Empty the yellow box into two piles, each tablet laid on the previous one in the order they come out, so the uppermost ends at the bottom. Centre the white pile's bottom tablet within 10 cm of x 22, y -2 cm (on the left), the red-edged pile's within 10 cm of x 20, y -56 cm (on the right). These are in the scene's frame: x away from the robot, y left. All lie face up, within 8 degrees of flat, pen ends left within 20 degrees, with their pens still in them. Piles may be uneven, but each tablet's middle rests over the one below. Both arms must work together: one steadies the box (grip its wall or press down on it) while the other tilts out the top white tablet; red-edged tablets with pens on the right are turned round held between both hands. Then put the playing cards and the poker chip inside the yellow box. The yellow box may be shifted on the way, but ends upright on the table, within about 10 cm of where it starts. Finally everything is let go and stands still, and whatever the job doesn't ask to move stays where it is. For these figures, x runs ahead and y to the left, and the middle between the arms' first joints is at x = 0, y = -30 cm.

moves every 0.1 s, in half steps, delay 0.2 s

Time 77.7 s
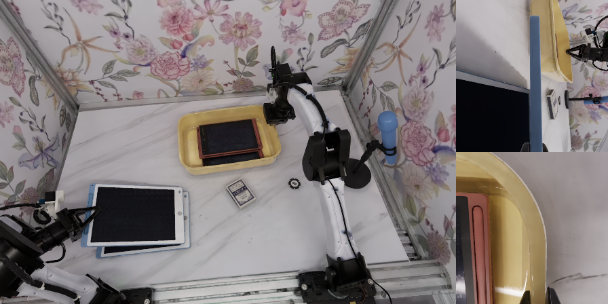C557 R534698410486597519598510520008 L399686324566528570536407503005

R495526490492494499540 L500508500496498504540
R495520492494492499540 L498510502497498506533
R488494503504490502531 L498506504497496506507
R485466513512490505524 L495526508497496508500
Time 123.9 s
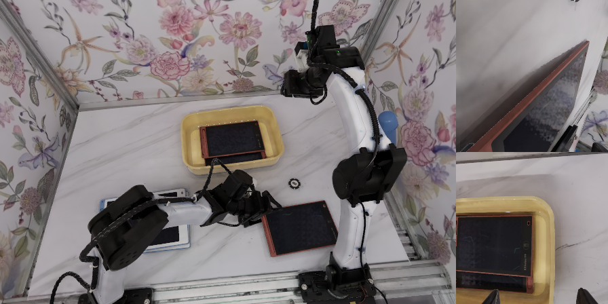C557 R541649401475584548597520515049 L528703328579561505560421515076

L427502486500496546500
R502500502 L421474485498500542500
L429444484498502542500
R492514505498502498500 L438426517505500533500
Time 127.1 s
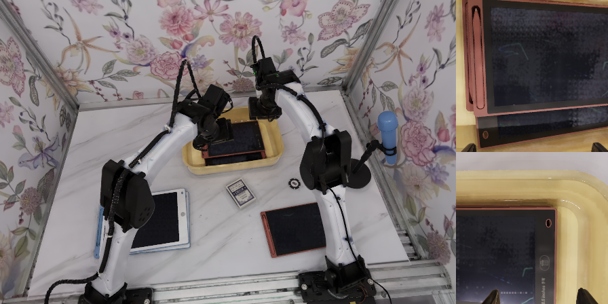C557 R521685407488593534599508514049 L484682387513590540597480512076

R496558496494500497500 L454512568519498514500
R498560496494500497500 L457518575523500512500
R500552496 L463530557517500508500
R500546496494500499500 L469532535513498507500
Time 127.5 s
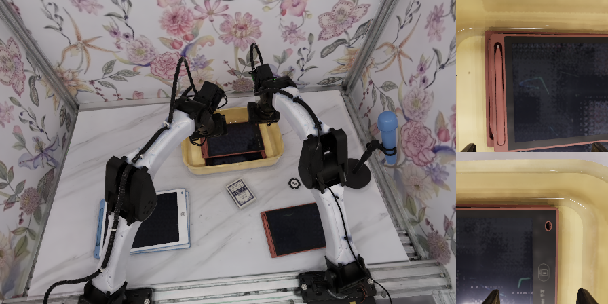C557 R521693407489594531599507514049 L478686395508589545598485512076

R503542492494500499500 L478532518508500505500
R503530494 L487510515510500503500
R503528492494500499500 L488498517510500501500
R503526492494500499500 L488494517510498501500
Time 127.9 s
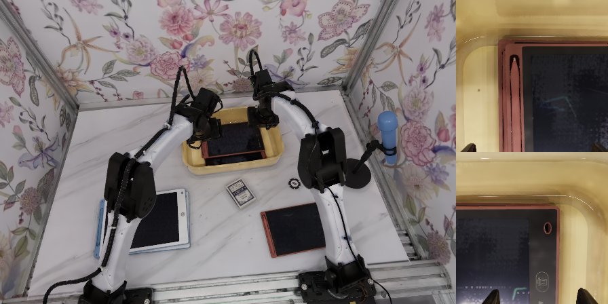C557 R521697407489595530599507514049 L475695396506590544598487512076

R503528490494498499500 L487494515508498501500
R503530488492498499500 L485496513508498503500
R503530486492498499500 L483498513508498503500
R503528488492498497500 L483500511506498503500
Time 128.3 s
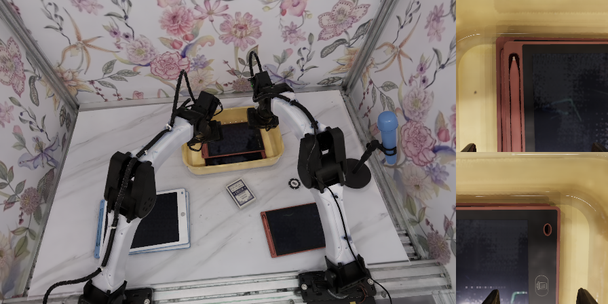C557 R521699407489595530599507514049 L475697397506589544598487512076

R503528488492500497500 L483498513506498503500
R503528488492500497500 L485492515508498501500
R503524488494498499500 L485490513508498501500
R503518490 L485490511506500503500
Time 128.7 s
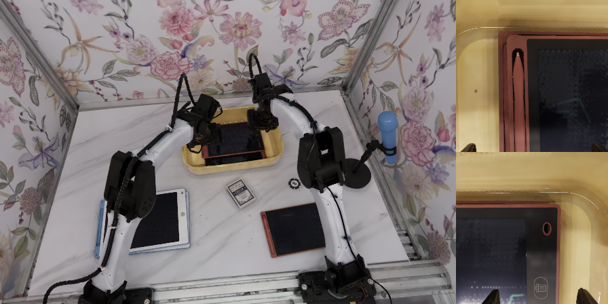C557 R521700407490595529599507514049 L474700396506590544598488513076

R501516488 L489482513508500503500
R501512490 L491478515508500501500
R503512490 L489478515508500501500
R503510490 L491480513508498501500
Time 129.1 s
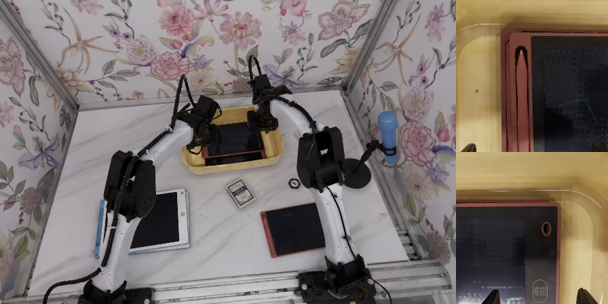C557 R521702406490595528599506514049 L474701396505590543599488512076

R503504494 L493480509506498501500
L497482506
R498496500 L500484502
R500496500 L500484502
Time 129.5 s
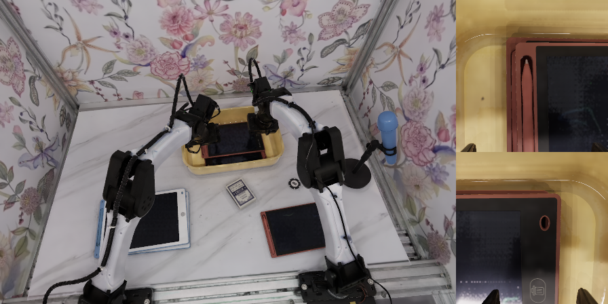C557 R521703405491596526599506514049 L472701397505589545598488513076

R500496500 L500484502
R500496500 L502486502
R500496500 L502486502
R500496500 L502486502
R502496500 L502488500
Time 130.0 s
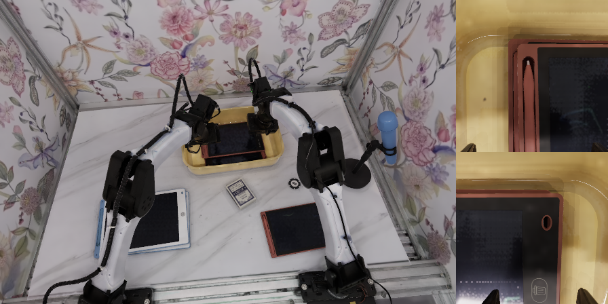C557 R521703405490596526599506515049 L472700398504589545598489513076

R502496500 L502492500
R500496502 L502496500
R500494502
R498492502
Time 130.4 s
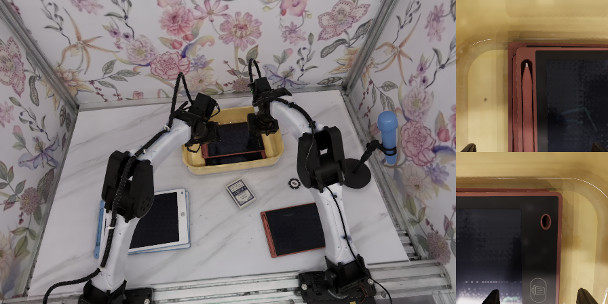C557 R521704405490596526599506514049 L472699398505588546598488513076

R498492502
R498494502
R500494502 L500504498
R500494502 L500504498
R498494502 L500504498
R498494502 L500504498
R498500502 L500504498
R498506502 L500504498
R498512502 L500504498
R498518500 L500504500
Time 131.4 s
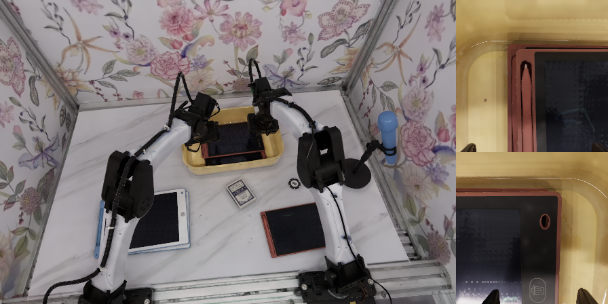C557 R521704405490596526599506514049 L472698398505588546598488513076

R500524498 L500504500
R500528496 L500504500
R500528498
R498530498 L500504500
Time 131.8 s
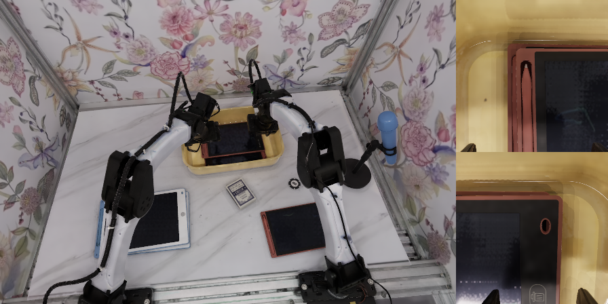C557 R521705406490596527599507514049 L472698398505588546598488513076

R498528498
R498524498
R500522496
R501522494
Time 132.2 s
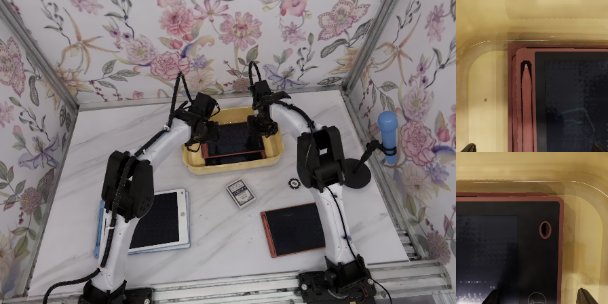C557 R521707406489595528599507515049 L472698398505588546598488513076

R501522492
R501522492
R501522492
R501522490494502497500
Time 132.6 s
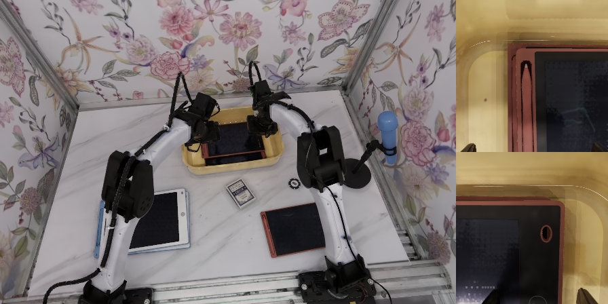C557 R521707406489595529599507515049 L472698398505588546598488513076

R500500500500500500500
R500500500
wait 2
R484502495 L500512500
R469502489496500500500 L500522500
R459502486 L500530500
R451502484 L500536500
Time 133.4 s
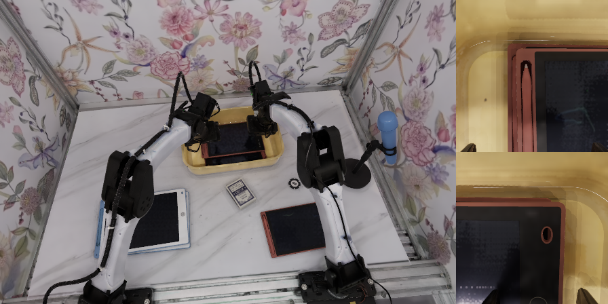C557 R521707406489595529599507515049 L472698398505588547598488513076

R453506486494502497500 L498540498
R469512491494502497500 L498542498
R486514497494504497500 L498546498
R500516496494504497500 L498548496
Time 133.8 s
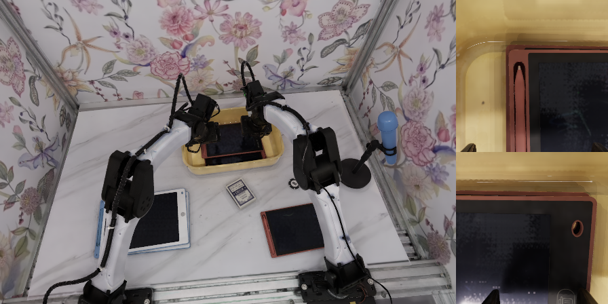C557 R513705405488595528598508516049 L472700398505588548598487513076

R500514498496504498500 L496550496
R500514500 L496552496
R500514500 L496554496
R500512500 L496550496
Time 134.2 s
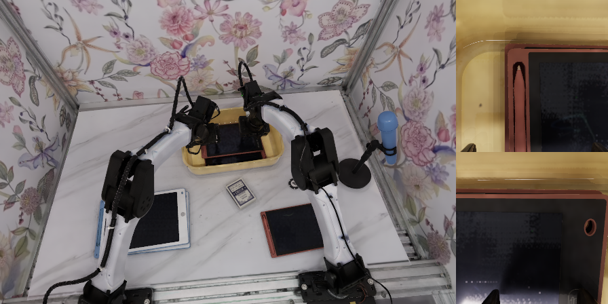C557 R513706404488595527599508515049 L472702398506588548598487513076

R500512500 L496542496
R500512498 L496536496
R500512498 L496534496
R500510496 L497534494
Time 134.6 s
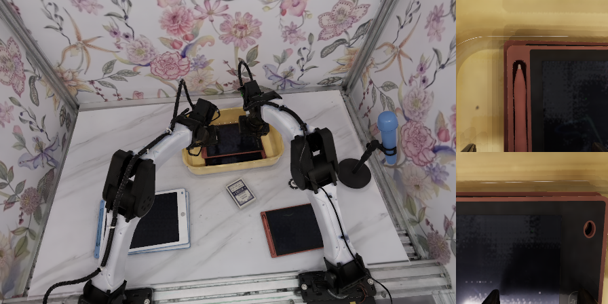C557 R513706405488595527599508514049 L473704399506588548598487513076

R502510496 L497534494
R500510496 L497532494
R500510496 L496522496
R500510496 L496514496
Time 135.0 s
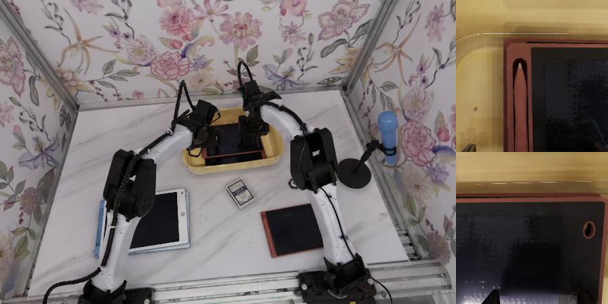C557 R513706405489595528599508514049 L472706398505588547598487513076

R500510496 L497512494
R500510496 L497512494
R500510496 L495512492
R502508496 L495512492
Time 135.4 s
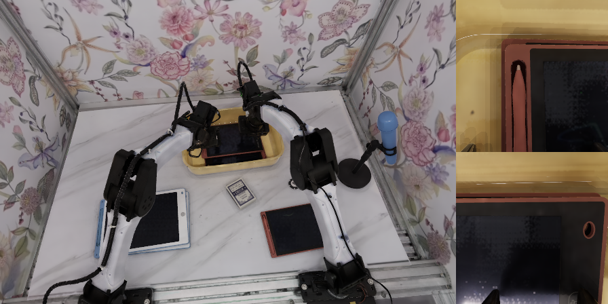C557 R513706405489595528599507514049 L473706399506587548598486513076

R500508496 L497512492
R502510496 L497512492
R500508496 L497512492
R500508496 L497510492
R502508496 L497510492
R480504494497496510500 L515502493498504498500
R460502493498490518500 L535496495499506494500
R447498489498488528500 L554490497501510488500
R431494486497484538500 L568484500504514482500
R433492482494484546500 L572480498506516478500
R440490477490484551500 L572474498506516476500
R456492474486486549500 L562464497506514474500
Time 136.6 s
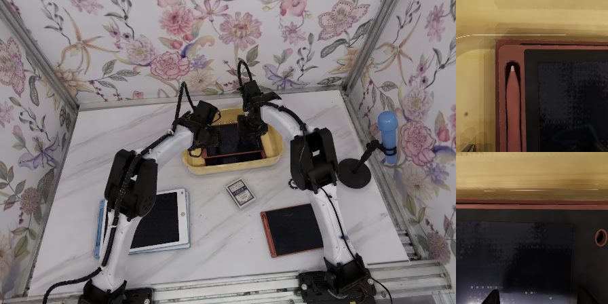C557 R510705406481594530598515516049 L475707399509587548598484511076

R468492473484488545500 L548454498505510470500
R476494472485490539500 L549426494506510458500
R482496470485492533500 L549396492505512446500
R490498473486494525500 L543368494507508442500
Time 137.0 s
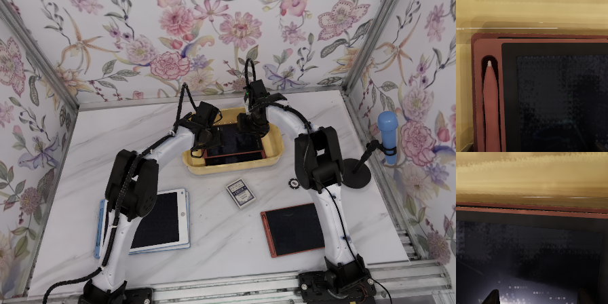C557 R508704406464589527593532518049 L477707399515587548597478510076

R498500474486498519500 L538346499509506441500
R498502474487498513500 L540350507514504451500
R498502474489498509500 L543356514521506462500
R502502476490498505500 L540352520525504464500
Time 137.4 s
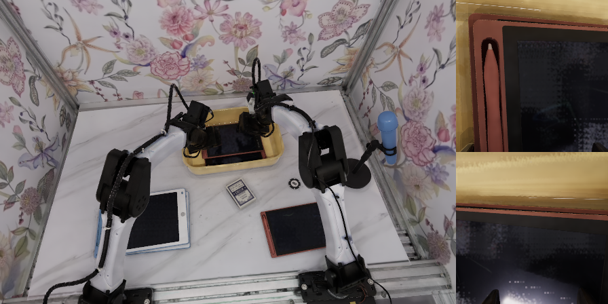C557 R508704406456586526590540518049 L476704395529586541592463513076

R502504474490498505500 L538360521527504470500
R506504476488500505500 L530358527529500462500
R512506479488502505500 L527354530532500453500
R512504479490502505500 L523360532532498457500
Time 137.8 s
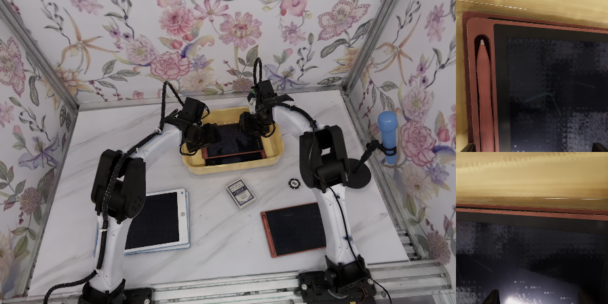C557 R508704406455586526589541518049 L478700395535584541589456513076

R516506481490502505500 L517356538532496453500
R514506479490502503500 L519362538531498461500
R520506482490504501500 L519360532532498457500
R522506482488504501500 L517354534534498451500
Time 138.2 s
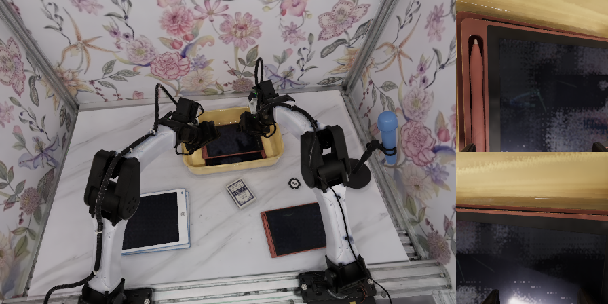C557 R508703406453585526588543518049 L477698395544579542583446516076

R522508482488504501500 L517358532534498457500
R520508482488504499500 L517358534533500465500
R520508482488504499500 L521362534534502475500
R524508482488504499500 L522360528535502469500
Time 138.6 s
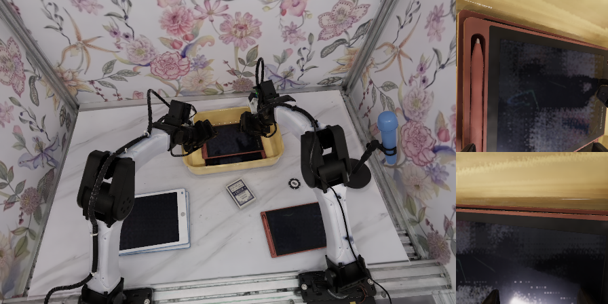C557 R508703406453584526588544518049 L476696395552573544574436518076

R526508482488504499500 L518362526533500469500
R525508484488506499500 L520360528536498457500
R527508484488506499500 L521358532537498447500
R527508484488506499500 L521360532536500455500
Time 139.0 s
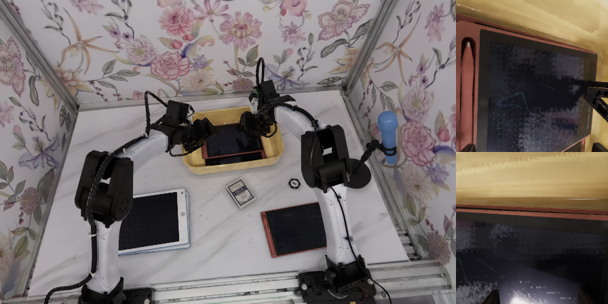C557 R508703406452584525588545517049 L477695396557568546568430519076

R527508484490506499500 L520368528534500459500
R529510484490506497500 L516382523531500465500
R529510484490506497500 L514392519529500466500
R529508484490506495500 L511396517527500470500
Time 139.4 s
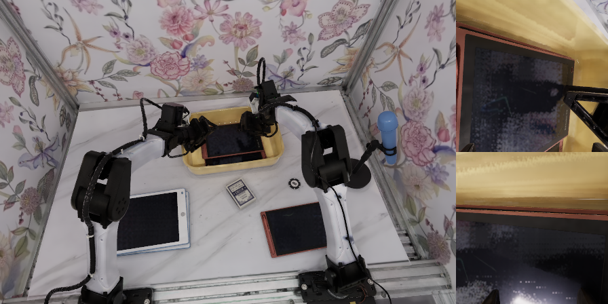C557 R508703406450583525587547517049 L478693397565557550557420518076

R529510484490506495500 L507398517524500476500
R529510484490506495500 L504392520526500480500
R529510484490506495500 L504390524527500484500
R529510484491506493500 L504392522529500486500
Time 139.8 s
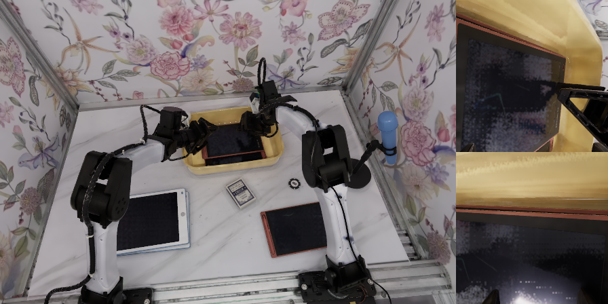C557 R508703406450583525587547517049 L478693396568553550551416519076

R529510484491506493500 L504392522529500486500
R529510484491506493500 L504392522529502486500
R529510484491506493500 L506398521527502488500
R529510484491506493500 L507410517523502492500
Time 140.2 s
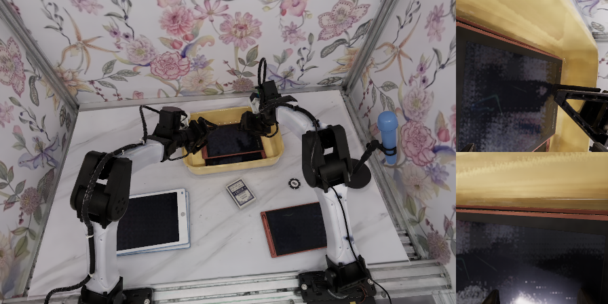C557 R508703406450583525586547517049 L478691397569550552549415518076

R529510484491506493500 L509438511517502493500
R529510484491506493500 L509470507508502497500
R529510484491506493500 L508494501
R529510484491506493500 L506506499
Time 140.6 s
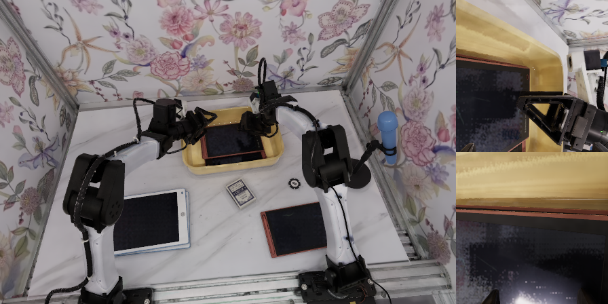C557 R508703406450583525586547517049 L478679400571541557545411508076

R529510484491506493500 L504508498
R529510484491506493500 L504508498
R529510484491506493500 L502510498
R529510484491506493500 L502510498
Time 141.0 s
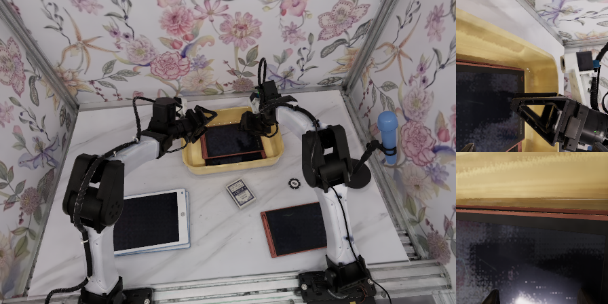C557 R508703406450583525586547517049 L478679400571541557545411508076

R529510484491506493500 L500510498
R529510484491506493500 L500510500
R529510484491506493500 L498512500
R529510484491506493500 L500510500
R529510484491506493500 L500510500
R529510484491506493500 L500510498
R529510484491506493500 L500508500
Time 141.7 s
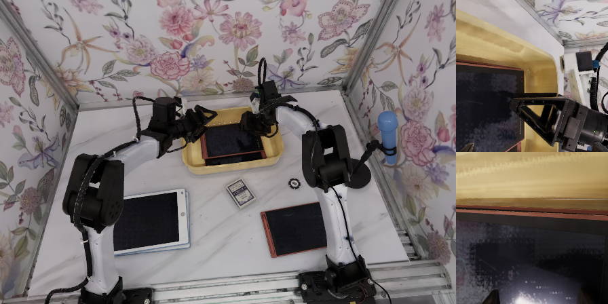C557 R508703406450583525586547517049 L478679400571541557545411508076

R529510484491506493500 L500508500
R529510484491506493500 L500508500
R525502484489506493500 L494514497495500512500
R523494486487506491500 L491520493492500521500
R519484486487506491500 L487526491491500531500
R515476487487506491500 L485530489491500537500
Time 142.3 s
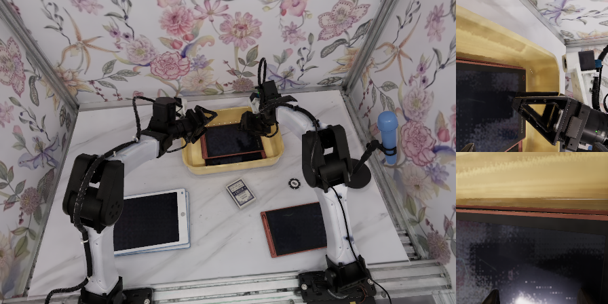C557 R508703406450583524587547516049 L478679400570544556547412510076

R517470493493504485500 L485528485490500545500
R520462502500504478500 L485522487489500553500
R524462506506502474500 L481524488491500557500
R524460506510500473500 L477532488489500561500
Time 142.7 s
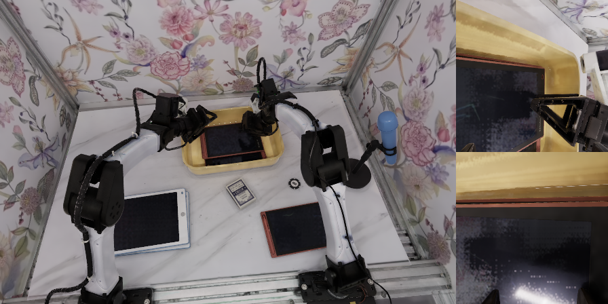C557 R511703405457588520590542510049 L477680399561557554562422512076

R524462504512498475500 L469550483487500563500
R524462506514496475500 L466562481484500565500
R525462508516494475500 L462564481484500565500
R525460510516494473500 L461560483484500565500
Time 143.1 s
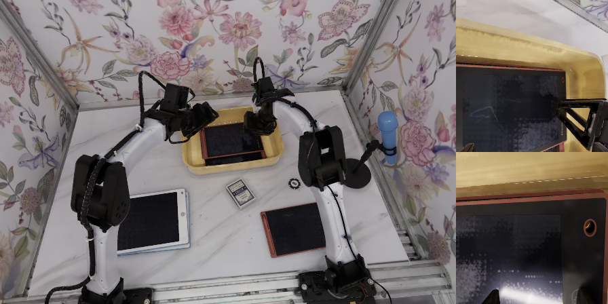C557 R514704404469593520595529509049 L476680400545572553579440513076

R529462511516496473500 L463560487489498563500
R533462511517496471500 L461562489491498563500
R527464510514496479500 L467564487489500553500
R521464508513496485500 L471560489490500541500
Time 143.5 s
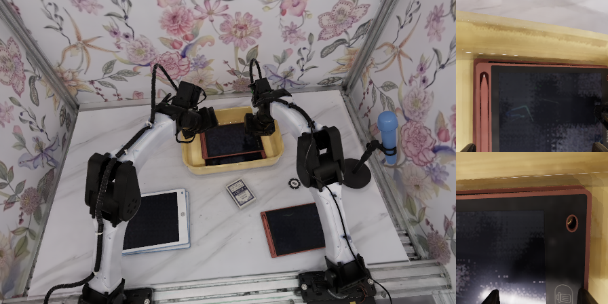C557 R516705404479595522598519512049 L475685399528582550591461514076

R513464507511496491500 L475550490493500530500
R506466504511496493500 L479540492496498524500
R501462506510496497500 L484532495496500520500
R499464506510496497500 L489536493496500518500
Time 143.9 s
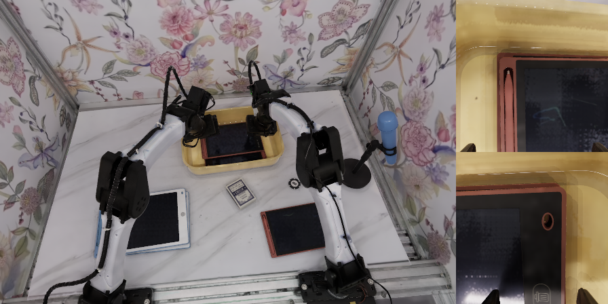C557 R520706404488596524599510513049 L473692399513587547596478515076

R499464506510496499500 L491538491494500518500
R499464506510496499500 L493534493495500516500
R499464508510496499500 L493530493497500514500
R499462508510496499500 L491522493497500512500
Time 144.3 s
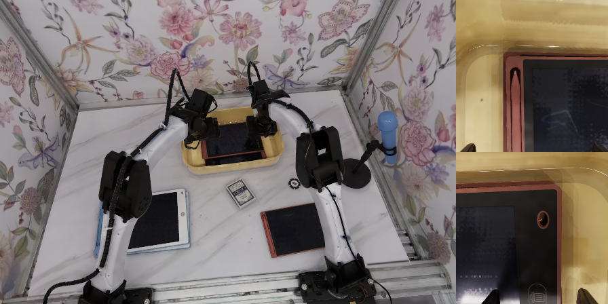C557 R520707404489597523599508513049 L473696398509588546597483515076

R499462508510496499500 L491516493497500510500
R499462508510496499500 L490514495497500510500
R499462508510496501500 L490514495497500510500
R499462508510496501500 L491514493497500508500
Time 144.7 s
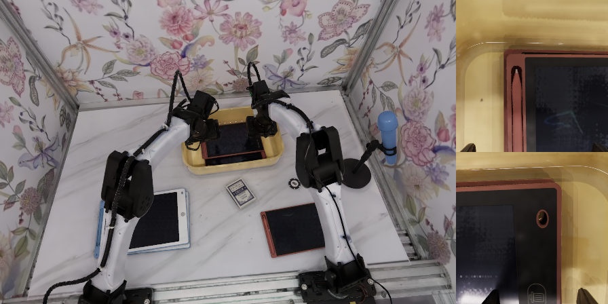C557 R520707404489597523599508513049 L473697398508588546598484515076

R499464508510498501500 L493514493497500508500
R499464508510500501500 L493512493497500508500
R497466508508500503500 L495512494497500506500
R493470507508500505500 L497510494
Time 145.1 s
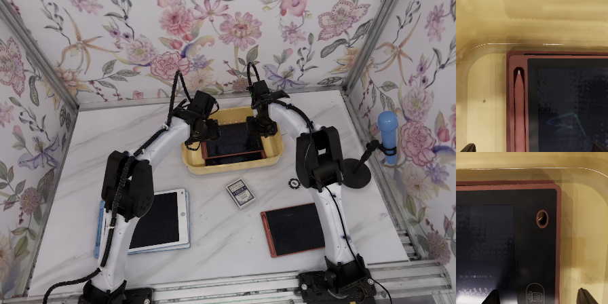C557 R521706404491597524599506515049 L472697399506588546598486515076

R494482505 L496508496
R496494504 L498506496
R496504500 L498506496
R496506498
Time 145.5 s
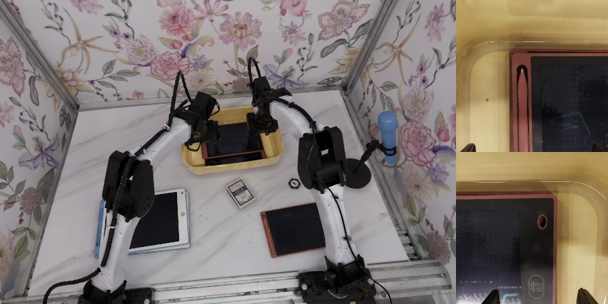C557 R521702405490595529599506515049 L472698398504589546598488515076

R498506496
R498506496
R498506498
hold
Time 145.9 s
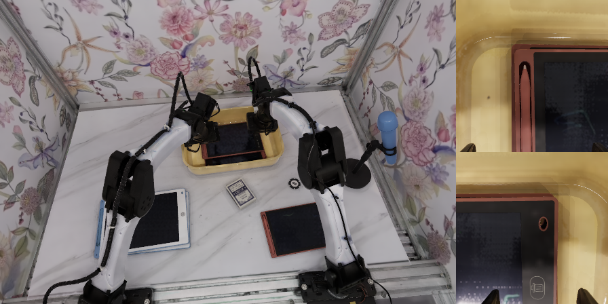C557 R520702405490595529599506515049 L472699397504589545598488515076

L500496502
hold
hold
L502496502
L502496502
L500496502
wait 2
R500508500
R500512500
R498518500
R498526498
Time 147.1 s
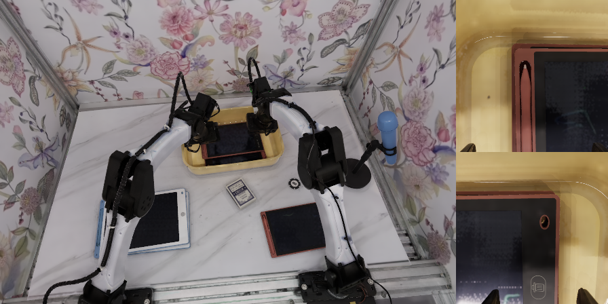C557 R520702405489595529599507515049 L472699397504589545598488515076

R498530496
R499532494
R500532496
R500534496
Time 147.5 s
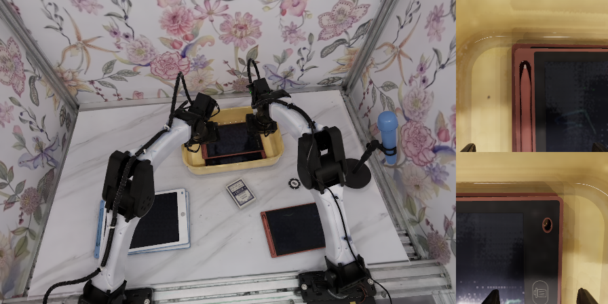C557 R520704405489595529599507515049 L472699397504589545598488515076

R500534496
R500530498
R500526496
R502522496
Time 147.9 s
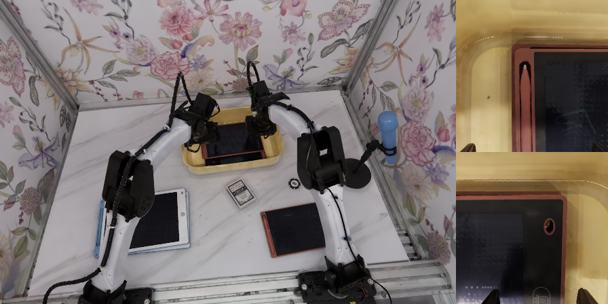C557 R519706405489595529599507516049 L472699397504589545598488515076

R502522496
R504522494
R503522494
R503522494
